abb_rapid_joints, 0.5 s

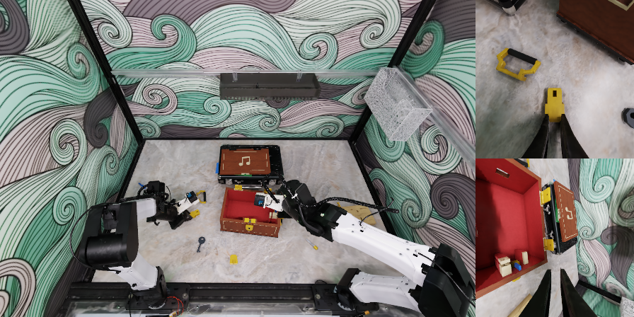R joints 45 70 45 -16 19 -53, 289 -95 180, 75 27 -60, 65 -14 75, 15. L joints 6 92 37 -19 31 60, 287 248 15, 30 -49 -82, -85 -52 0, 17. Camera -139 40 871, 65 1 -76, 0 -100 0
T_ROB_R: MoveAbsJ [44.7,69.6,45.4,-16.3,19.2,-53.2], vmax, fine, tool0;
T_ROB_R: g_MoveTo 14.9;
T_ROB_L: MoveAbsJ [6.2,92.2,36.9,-18.9,31.4,60.2], vmax, fine, tool0;
T_ROB_L: g_MoveTo 16.8;

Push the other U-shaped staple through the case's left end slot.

T_ROB_R: g_MoveTo 15.5;
T_ROB_L: MoveAbsJ [6.1,89.2,39.4,-25.1,30.8,60.4], vmax, fine, tool0;
T_ROB_L: g_MoveTo 0.0;
